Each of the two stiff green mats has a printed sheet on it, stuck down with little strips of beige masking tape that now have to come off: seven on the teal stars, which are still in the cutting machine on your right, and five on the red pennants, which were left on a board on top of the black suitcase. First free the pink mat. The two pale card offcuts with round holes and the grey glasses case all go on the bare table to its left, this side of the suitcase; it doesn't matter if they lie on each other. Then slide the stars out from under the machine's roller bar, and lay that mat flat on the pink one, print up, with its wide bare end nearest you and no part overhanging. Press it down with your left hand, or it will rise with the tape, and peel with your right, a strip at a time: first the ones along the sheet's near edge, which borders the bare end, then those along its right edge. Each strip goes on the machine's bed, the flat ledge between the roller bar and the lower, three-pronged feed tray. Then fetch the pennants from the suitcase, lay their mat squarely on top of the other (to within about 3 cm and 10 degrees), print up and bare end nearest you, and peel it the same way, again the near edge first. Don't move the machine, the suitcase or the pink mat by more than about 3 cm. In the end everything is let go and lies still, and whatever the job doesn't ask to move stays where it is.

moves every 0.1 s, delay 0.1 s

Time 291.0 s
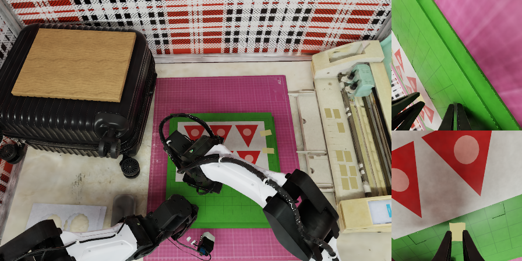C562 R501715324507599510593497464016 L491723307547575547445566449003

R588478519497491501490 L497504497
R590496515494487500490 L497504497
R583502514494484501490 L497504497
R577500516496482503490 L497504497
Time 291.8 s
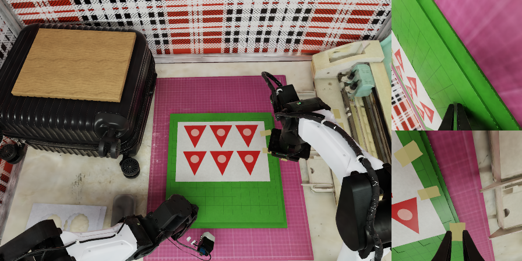C562 R562708339506600502596494473016 L491723307547575547445566449003

R574497524499480505490 L497504497
R574502523497480505490 L497504497
R570505519496481505490 L497504497
R565505517496482505490 L497504497
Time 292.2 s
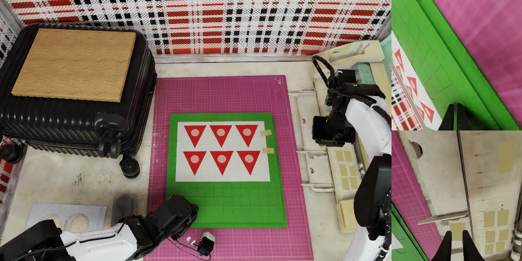C562 R590707349505600501599495484016 L491723307547575547445566449003

R541511510497484504490 L497504497
R521518504498487504490 L497504497
R502520498498490505490 L497504497
R495518500499493504490 L497504497
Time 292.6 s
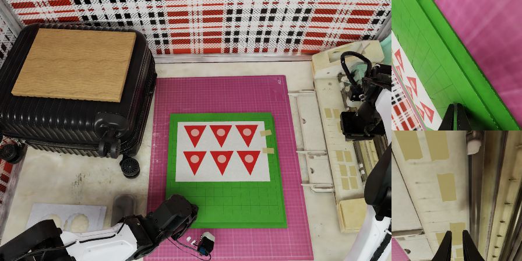C562 R603710351505600498600495493016 L491723307547575547445566449003

R494514501500495504514 L497504497
R494511502501497504511 L497504497
R494508503501497504508 L497504497
R494508502501498504500 L497504497
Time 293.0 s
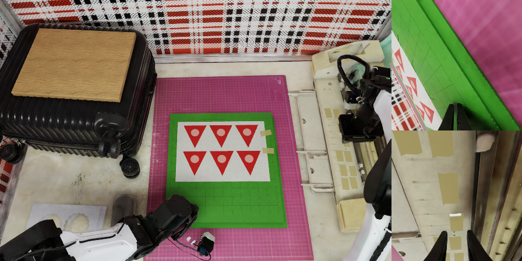C562 R603712351505600497600495496027 L491723307547575547445566449003

R493508502501498504500 L497504497
R493507502501498504500 L497504497
R494497502501498503500 L497504497
R496485501 L497504497
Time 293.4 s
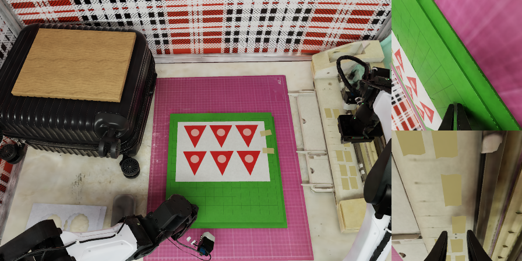C562 R602713351503600498600497497027 L491723307547575547445566449003

R496470501501498501500 L497504497
R495458501501497501500 L497504497
R475466500500480501504 L497504497
R454481496499463500500 L497504497
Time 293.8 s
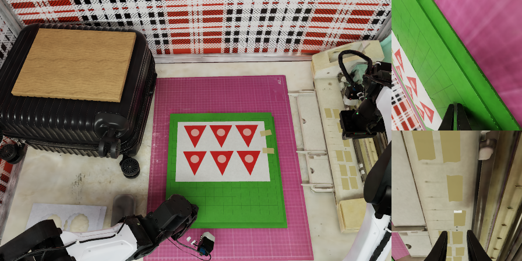C562 R602706353502600500600498501028 L491723307547575547445566449003

R435493492498449500507 L497504497
R430494492500442500505 L497504497
R434490498504439500507 L497504497
R438489502506439501500 L497504497
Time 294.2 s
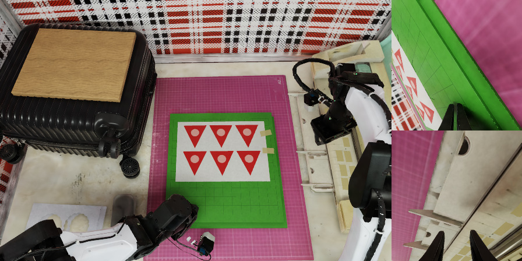C562 R581709350501600494588502547035 L491723307547575547445566449003

R439493504506438501506 L497504497
R439498503505438501500 L497504497
R444506502504443501500 L497504497
R449514502504448501500 L497504497
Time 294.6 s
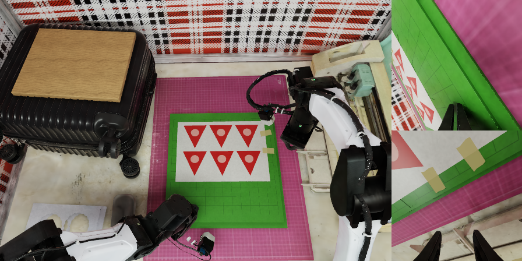C562 R557711350502600498537501593042 L491723307547575547445566449003

R464517502503460500500 L497504497
R475517502501470500500 L497504497
R490511502501483500500 L497504497
R497505502501491500500 L497504497
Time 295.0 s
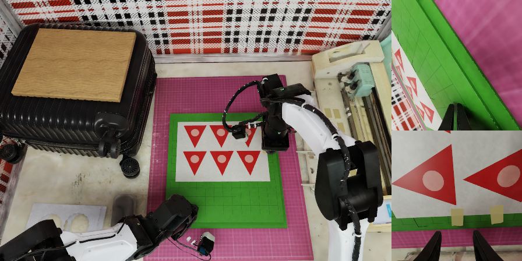C562 R546715350501600500504500600042 L491723307547575547445566449003

R500500501501496500500 L497504497
L497504497
L497505497
R501499499 L497504497
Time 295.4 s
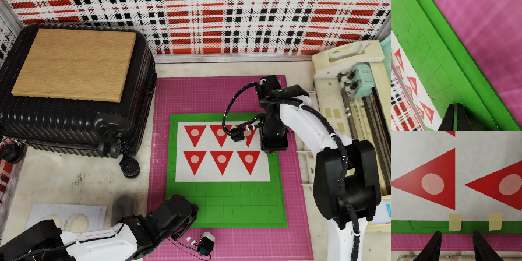C562 R545716351501600501499499600042 L491723307547575547445566449003

R501499499 L497504497
R501499499 L497504497
R501499499 L497504497
R501498499 L497504497
R501498499 L497504497
R501498499 L497504497
L497504497
L497504497
L497504497
L497504497
L497504497
L497504497
L497504497
L497504497
L497504497
L497504497
R504506499500503500500 L497504497
R507512498499507500500 L497504497
